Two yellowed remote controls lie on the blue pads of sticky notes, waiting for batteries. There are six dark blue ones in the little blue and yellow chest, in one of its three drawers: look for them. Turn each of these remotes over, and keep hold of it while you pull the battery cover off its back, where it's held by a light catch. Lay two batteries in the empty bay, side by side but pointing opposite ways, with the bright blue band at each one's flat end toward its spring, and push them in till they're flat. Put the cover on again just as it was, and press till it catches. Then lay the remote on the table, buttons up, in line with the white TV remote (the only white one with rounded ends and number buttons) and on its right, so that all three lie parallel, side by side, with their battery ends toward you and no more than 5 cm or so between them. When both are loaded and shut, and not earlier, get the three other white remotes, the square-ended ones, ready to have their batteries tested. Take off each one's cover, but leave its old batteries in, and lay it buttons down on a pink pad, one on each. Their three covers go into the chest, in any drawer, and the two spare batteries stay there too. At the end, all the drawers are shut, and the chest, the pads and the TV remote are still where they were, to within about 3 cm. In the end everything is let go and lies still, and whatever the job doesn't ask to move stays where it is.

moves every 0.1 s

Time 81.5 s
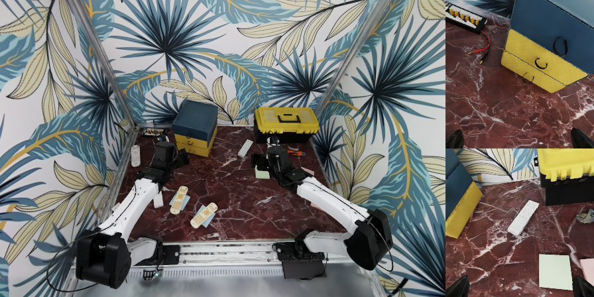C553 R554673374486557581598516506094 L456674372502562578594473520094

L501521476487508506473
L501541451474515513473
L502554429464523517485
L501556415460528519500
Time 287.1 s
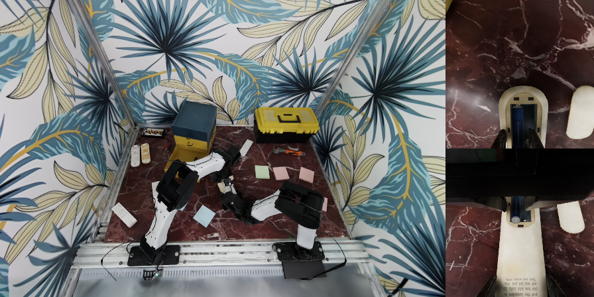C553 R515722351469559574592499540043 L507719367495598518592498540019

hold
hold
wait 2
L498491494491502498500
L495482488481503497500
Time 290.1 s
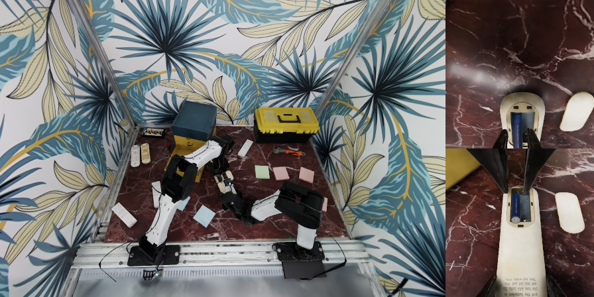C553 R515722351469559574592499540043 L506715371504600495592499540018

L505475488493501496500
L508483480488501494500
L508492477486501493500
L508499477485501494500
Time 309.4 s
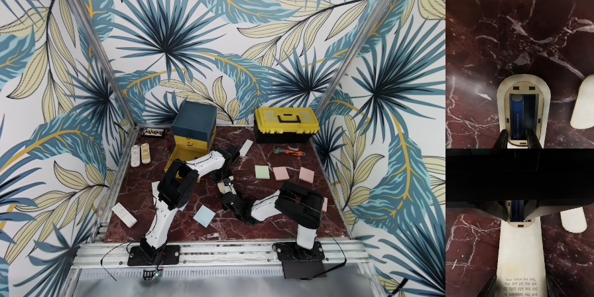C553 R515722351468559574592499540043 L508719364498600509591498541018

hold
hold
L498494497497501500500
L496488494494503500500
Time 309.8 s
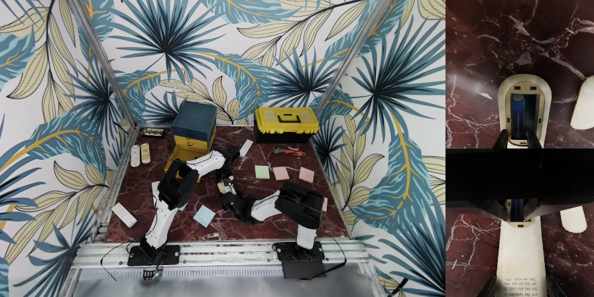C553 R515722351468559574592499540043 L508718364498600508591499542018

L495487498490504498500
L494489502487506496500
L493494509487505495500
L493498512488505495500
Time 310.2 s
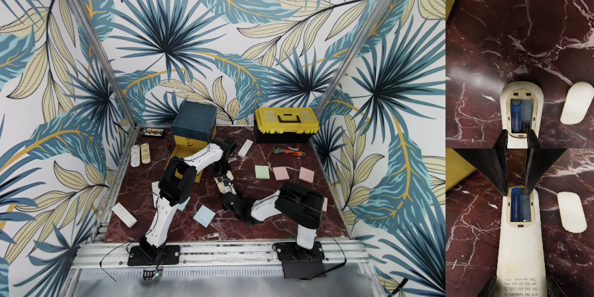C553 R515722351468559574592499540043 L506714369501600500591499542018

L496503507492504497500
L499506502496503498500
L501505496498503499500
L502503495498503499500
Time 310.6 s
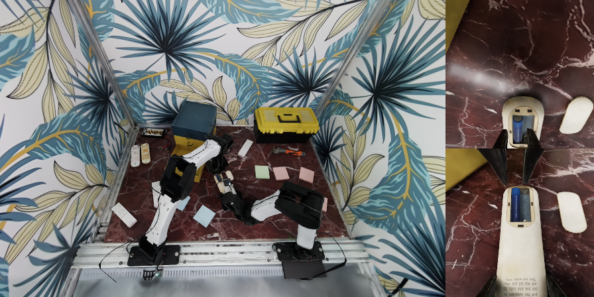C553 R515722351468559574592499540043 L504715372503600497591499542018

L502503495498503499500
L502503495498503499500
L502503495499503499500
L502503495498503499500
L502503496
L502502497
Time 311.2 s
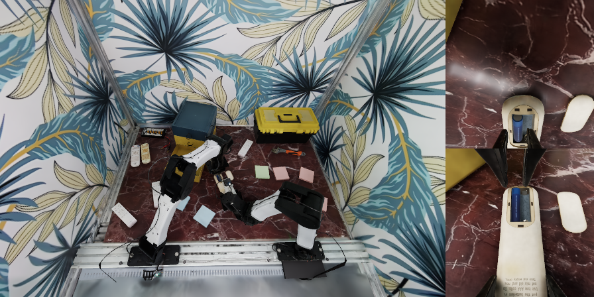C553 R515722351468559574592499540043 L504715372504600496591498541018

L501502497
L501502498
L501502498
L501501500
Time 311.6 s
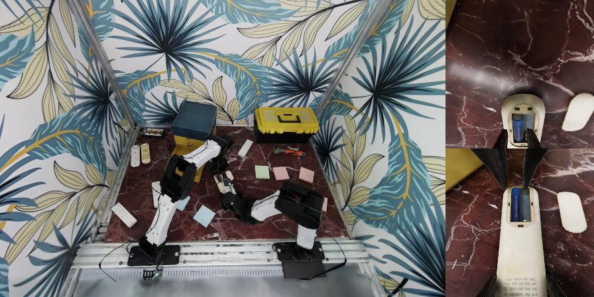C553 R515722351468559574592499540043 L505716371504600495592498540017

hold
hold
hold
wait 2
L500499501501500500495
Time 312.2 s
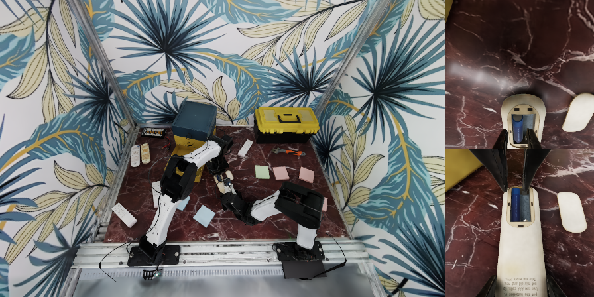C553 R515722351468559574592499540043 L505716371504600495592499540016

L500499501501500500495
L500499501501500500493
L500499500501500500494
L500499500501500500495
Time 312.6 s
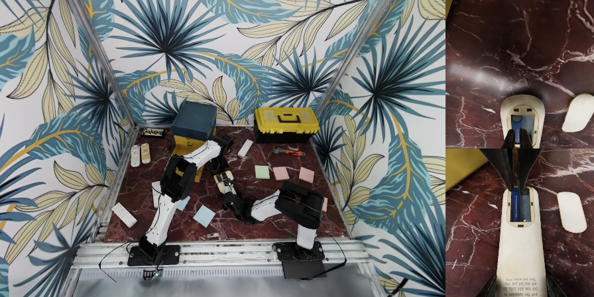C553 R515722351468559574592499540043 L505716371504600495592498540004

L500499500500500500495
L500498501
L500497501
L500497501
L500497501
L503503501501499499505
L506509500
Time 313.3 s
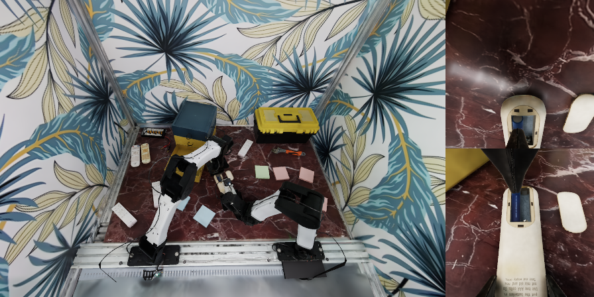C553 R515722351468559574592499540043 L505717371504600496592498539000

L505517493498500500500
L502525485494501501500
L497531483493500503500
L493536485493499504500
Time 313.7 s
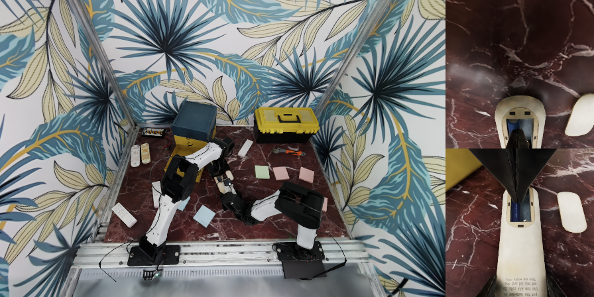C553 R515722351468559574592499540043 L506719369504600495592498538000

L490543483491499506500
L488547480489499507500
L488547480489499507500
L488546479489499507500
L491528488493499505500
L495510496497499503500
L496500500499499502500
L496491503500498501500
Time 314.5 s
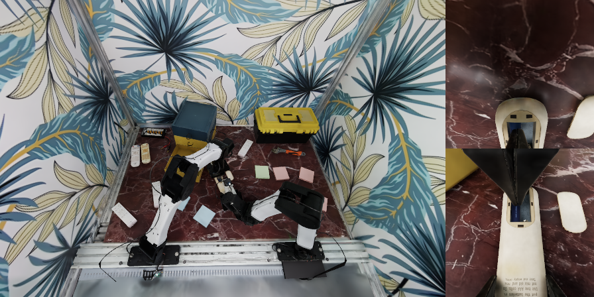C553 R515722351468559574592499540043 L506720369504600495592498538000

L497483504
L499475505501498500500
L499480503
L497488500
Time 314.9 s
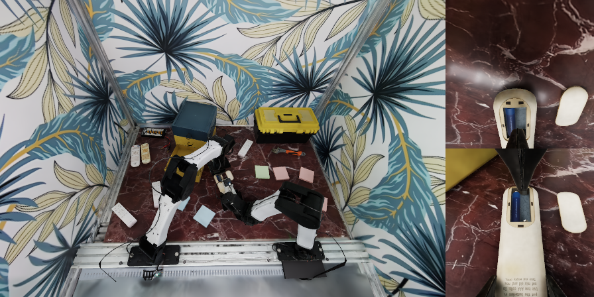C553 R515722351468559574592499540043 L507715371504600496592497538000

L496494498
L497494500
L498494501
L498494502
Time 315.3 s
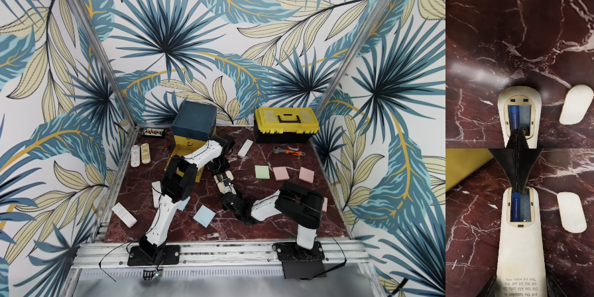C553 R515722351468559574592499540043 L506715370503600495592499539000

L499494502
L499494502
L499496501
L499496501
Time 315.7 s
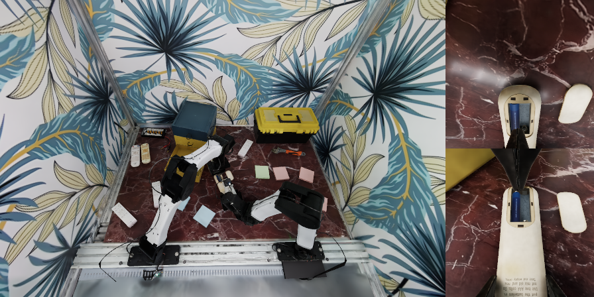C553 R515722351468559574592499540043 L506714370503600495592499539000

L499496501
L499497501
L499497501
L499497501
L500498501
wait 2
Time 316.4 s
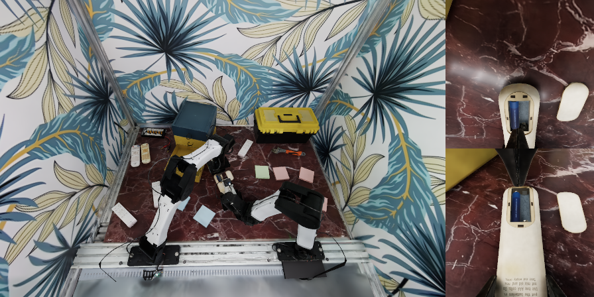C553 R515722351468559574592499540043 L506713370504600496592498540000

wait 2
L504496498504522498518
L508491495508543496518
L504480497512562494512
L500471502515572493500
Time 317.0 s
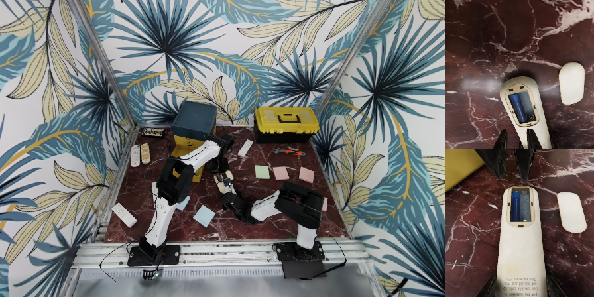C553 R515722351468559574592499540043 L505709369506600500600494505018

L491470508515575495500
L482474512515574497500
L470483516513571500500
L464490517511569502500
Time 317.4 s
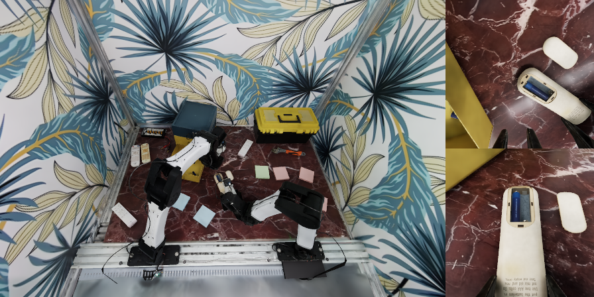C553 R515722351468559574592499540043 L497699373511599509582496442018

L461495516510567504500
L459498515510566504500
L456502513509564505500
L454505513508563505500
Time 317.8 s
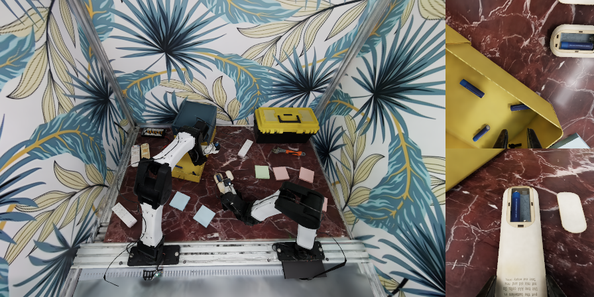C553 R515722351468559574592499540043 L480698378509599510538506408018

L454510511508562504500
L454514510507561504500
L454523508505556503500
L454530508504551501500
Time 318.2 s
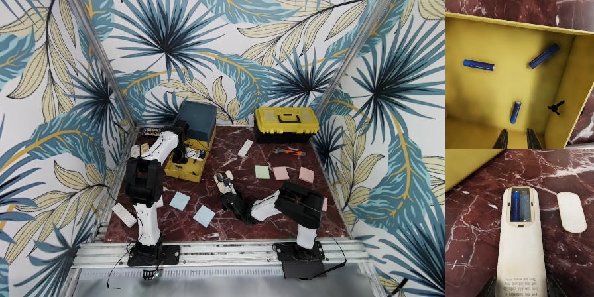C553 R515722351468559574592499540043 L460702381507599510488511401018

L469533509503535498500
L483533512502521496500
L500530510500511495500
L508532504497506494500
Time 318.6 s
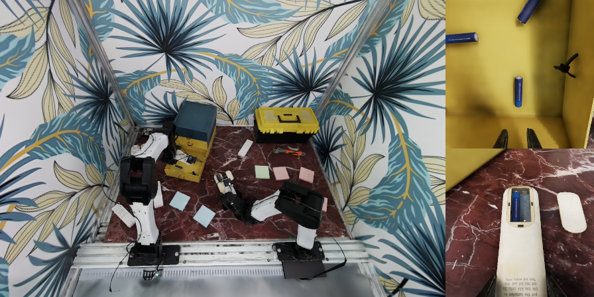C553 R515722351468559574592499540043 L450707383507599513471514405018

L511529499495504495500
L511524497495504495500
L511519498496503495500
L511518497496503495500
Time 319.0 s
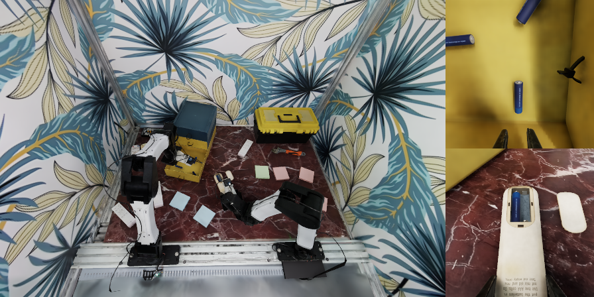C553 R515722351468559574592499540043 L450709384507599512470514406018

L511518497496503495500
L511518497496503495500
L509517496496503496500
L506511497497502497500
